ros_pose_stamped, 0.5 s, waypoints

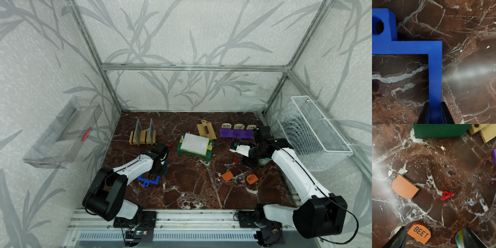R 257 -243 159, 26 23 -94, 91 -38 16, 64. L 234 207 31, 16 -3 -99, -23 -97 -1, 12. Camera -115 62 886, 64 -1 -77, 0 -100 1
right_pose: {position: {x: 0.2570, y: -0.2428, z: 0.1591}, orientation: {x: -0.813, y: -0.554, z: -0.176, w: 0.024}}
right_gripper: {position: 0.0641}
left_pose: {position: {x: 0.2336, y: 0.2071, z: 0.0312}, orientation: {x: 0.990, y: -0.116, z: 0.083, w: 0.004}}
left_gripper: {position: 0.0124}

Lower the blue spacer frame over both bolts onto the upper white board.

right_pose: {position: {x: 0.2208, y: -0.1950, z: 0.0778}, orientation: {x: -0.559, y: -0.829, z: -0.021, w: -0.005}}
right_gripper: {position: 0.0643}
left_pose: {position: {x: 0.2336, y: 0.1685, z: 0.1666}, orientation: {x: 0.907, y: -0.413, z: 0.080, w: 0.035}}
left_gripper: {position: 0.0000}
